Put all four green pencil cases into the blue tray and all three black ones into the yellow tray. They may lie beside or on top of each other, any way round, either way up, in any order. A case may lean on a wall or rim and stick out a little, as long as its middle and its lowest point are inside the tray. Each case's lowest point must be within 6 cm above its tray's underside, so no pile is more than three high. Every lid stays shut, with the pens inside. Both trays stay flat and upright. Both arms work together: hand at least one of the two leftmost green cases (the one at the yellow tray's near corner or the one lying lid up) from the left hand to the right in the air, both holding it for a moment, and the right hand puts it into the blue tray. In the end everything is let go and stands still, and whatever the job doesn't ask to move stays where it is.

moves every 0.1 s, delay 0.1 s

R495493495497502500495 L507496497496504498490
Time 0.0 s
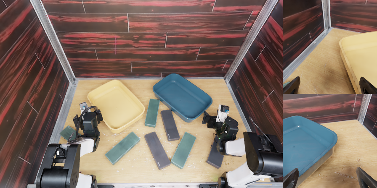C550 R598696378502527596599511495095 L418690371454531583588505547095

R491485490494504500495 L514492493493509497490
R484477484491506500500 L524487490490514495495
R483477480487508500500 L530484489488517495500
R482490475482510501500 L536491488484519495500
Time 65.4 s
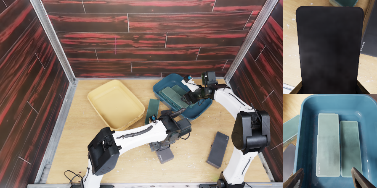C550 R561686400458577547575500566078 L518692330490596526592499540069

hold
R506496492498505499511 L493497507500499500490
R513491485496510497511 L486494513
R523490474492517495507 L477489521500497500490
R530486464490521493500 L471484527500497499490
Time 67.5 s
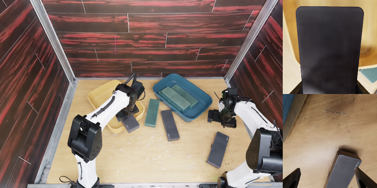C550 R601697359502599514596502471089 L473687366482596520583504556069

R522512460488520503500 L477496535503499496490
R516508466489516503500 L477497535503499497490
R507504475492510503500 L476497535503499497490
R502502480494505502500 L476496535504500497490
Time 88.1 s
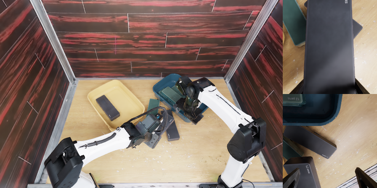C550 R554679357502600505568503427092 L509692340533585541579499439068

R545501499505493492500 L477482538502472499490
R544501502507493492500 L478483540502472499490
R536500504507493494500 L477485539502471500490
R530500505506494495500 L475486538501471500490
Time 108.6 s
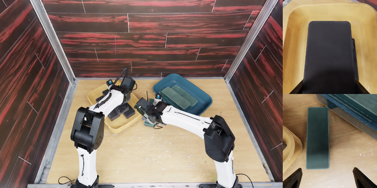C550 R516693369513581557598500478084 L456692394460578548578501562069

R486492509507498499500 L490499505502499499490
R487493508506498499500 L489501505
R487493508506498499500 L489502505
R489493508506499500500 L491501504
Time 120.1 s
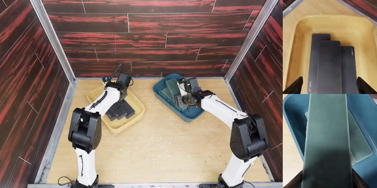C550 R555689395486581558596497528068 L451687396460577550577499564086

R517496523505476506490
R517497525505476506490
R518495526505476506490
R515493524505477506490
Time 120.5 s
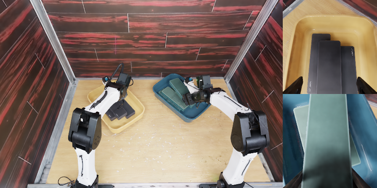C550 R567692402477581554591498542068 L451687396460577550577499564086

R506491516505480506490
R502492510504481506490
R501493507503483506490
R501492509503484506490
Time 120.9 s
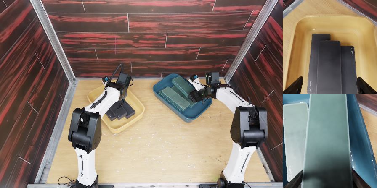C550 R574693408471580552586497551068 L451687396460577550577499564086

R501493507503486506490
R501492505503489506490
R498492504502490507490
R496491505503490507490
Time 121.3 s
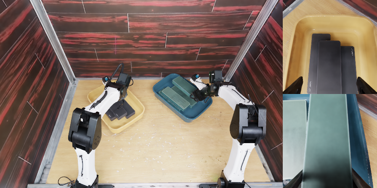C550 R578695411467580549581497559068 L451687396460577550577499564086

R497490505503490507490
R498491504502491507490
R498491504502492507490
R495491503502493507490
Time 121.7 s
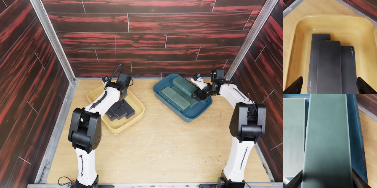C550 R580695412465580548578497563068 L451687396460577550577499564086

R492491500502494507490
R490490500502494507490
R491489500503495507490
R491489501503495507490
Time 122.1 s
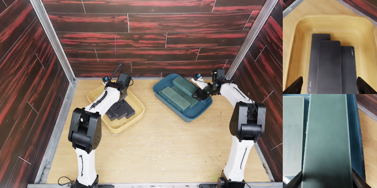C550 R580695413464581547577497564068 L451687396460577550577499564086

R491489501503495507490
R492489501503495507490
R493490501503496505490
R495493501502498504490
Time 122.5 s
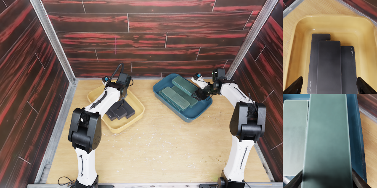C550 R579694413461579547576499566068 L451687396460577550577499564086

R496496500
R498496501
R499497501
R500498501
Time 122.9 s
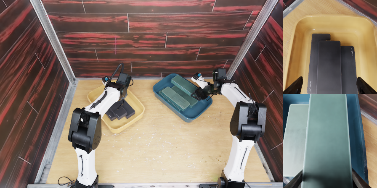C550 R578693413457577546574501567068 L451687396460577550577499564086

R501498501
R500498501
hold
hold
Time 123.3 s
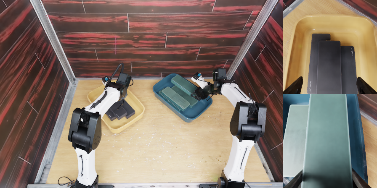C550 R578693413456577547574501567068 L451687396460577550577499564086

hold
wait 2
R501509500
R501518500
R501527499
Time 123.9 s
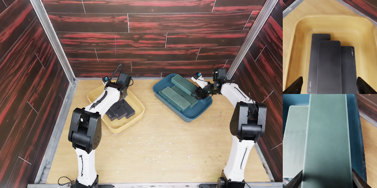C550 R578693413457576548574500567068 L451687396460577550577499564086

R501532498
R501531500
R501526501
R501526501
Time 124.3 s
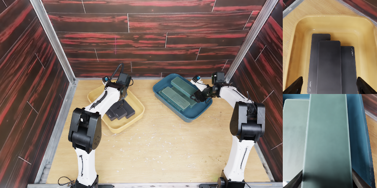C550 R578698413457576549574500567068 L451687396460577550577499564086

R501528500
R501530499496500500490
R501530498496500500490
R500528497496500500490
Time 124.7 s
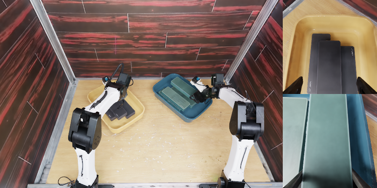C550 R578701414457575550574498567068 L451687396460577550577499564086

R500527496496500500490
R500527497496500500490
R500525497496500500490
R500524496496500500490
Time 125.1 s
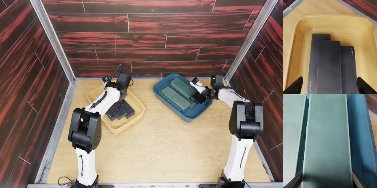C550 R578703414457575550574498567068 L451687396460577550577499564086

R500522495496500500490
R500520495496500500490
R500519495495500500490
R500519495495500500490
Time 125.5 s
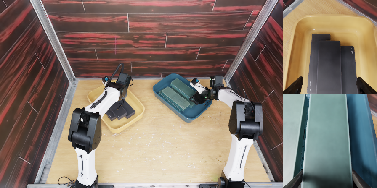C550 R578704414457575550574498567068 L451687396460577550577499564086

R500517495496500500490
R500512496497500500490
R500505498
hold
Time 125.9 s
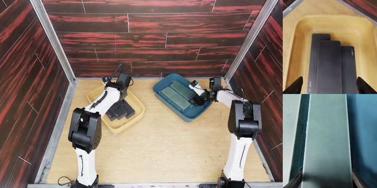C550 R578709413457577547574501567068 L451687396460577550577499564086

hold
R501500501500500499514
R501500501500500499510
R501500501500500499507
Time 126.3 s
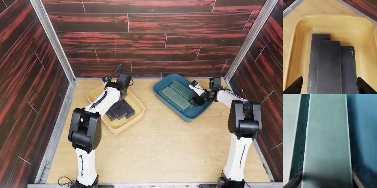C550 R578709413457577547574501567075 L451687396460577550577499564086

hold
hold
hold
hold
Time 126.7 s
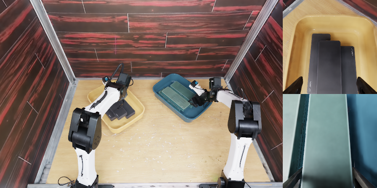C550 R578709413457577547574501567078 L451687396460577550577499564086

R500488500
R500478500
R500465499
R500455497
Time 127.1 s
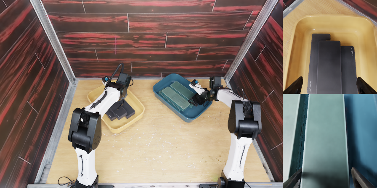C550 R579707414457577547575500567078 L451687396460577550577499564086

R501449491
R503444486
R506445477
R510449470
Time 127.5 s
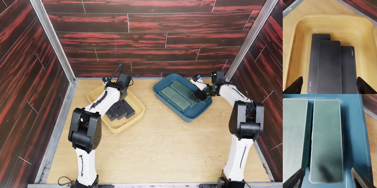C550 R579696413457578547575501567078 L451687396460577550577499564086

R512462466
R510476467
R506488469498498502500
R503493473498498502500
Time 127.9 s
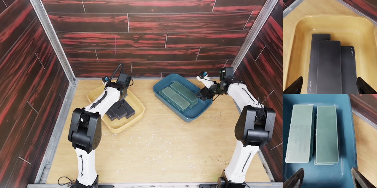C550 R584686407459577549576498565078 L451687396460577550577499564086

R501492477499497502500
R499488480501497502500
R499486482502497502500
R499487482502498502500
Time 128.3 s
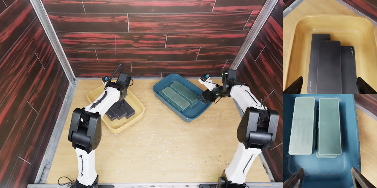C550 R586687402459578547575500566078 L451687396460577550577499564086

R499488483501498502500
R499489484501498502500
R498490487501498502500
R496491488501498502500
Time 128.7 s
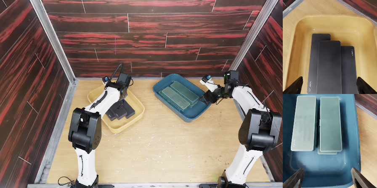C550 R587686400459578547575500566078 L451687396460577550577499564086

R495490489501498502500
R495490490501498503500
R495489490502498502500
R495489490502498502500
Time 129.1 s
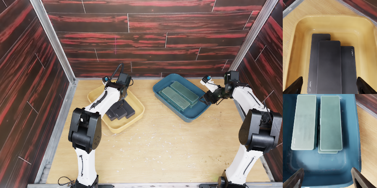C550 R587686399459578547575500566078 L451687396460577550577499564086

R496490492
R498494496
R499500498
R500504499
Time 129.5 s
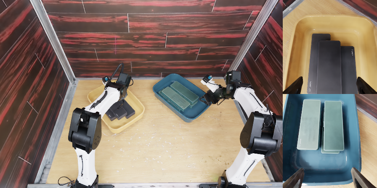C550 R586682398457577548574499567078 L451687396460577550577499564086

R500503500
R500502500
R500502500
R500502500
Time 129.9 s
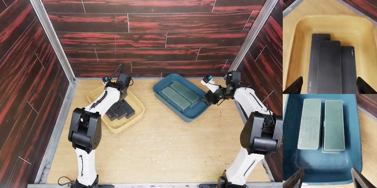C550 R586683397457577548574500567078 L451687396460577550577499564086

R500502500
R501502500
R501502500
hold
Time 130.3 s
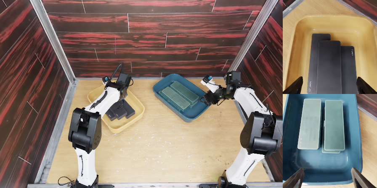C550 R586683397457577547574500567078 L451687396460577550577499564086

hold
hold
hold
hold
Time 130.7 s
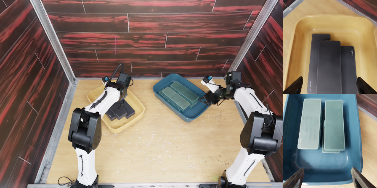C550 R586683397457577547574500567078 L451687396460577550577499564086

done
